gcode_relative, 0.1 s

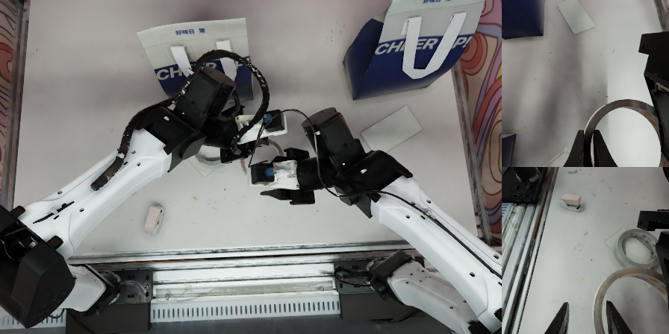R 203 -56 134, -4 74 -67, 100 4 -2, 36. L 294 -53 129, 1 -71 -71, -100 -3 2, 11. Camera 128 -26 773, 17 0 -99, -4 -100 -1

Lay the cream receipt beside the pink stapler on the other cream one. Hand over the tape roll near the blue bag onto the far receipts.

T1 G91 G1 X0.6 Y1.2 Z-1.9 A0.0 B0.0 C0.0 S37.1
T2 G91 G1 X0.0 Y0.0 Z0.0 A0.0 B0.0 C0.0 S0.0
